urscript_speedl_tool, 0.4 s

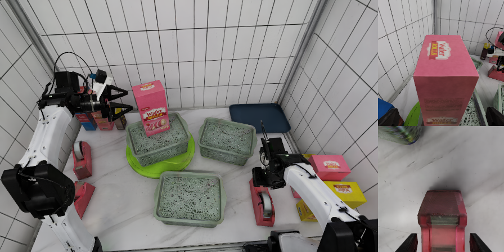R 273 734 345, 0 97 24, 100 1 -5, 56. L -234 464 532, 90 23 36, 38 -2 -93, 91. Camera 818, -2 75 66, 100 2 0

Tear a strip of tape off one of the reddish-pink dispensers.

speedl(in_tool([0.001, -0.001, 0.000, 0.01, 0.00, 0.00]), a=5) # right
rq_move(211) # right
speedl(in_tool([0.000, 0.000, 0.000, 0.00, 0.01, 0.01]), a=5) # left
rq_move(0) # left
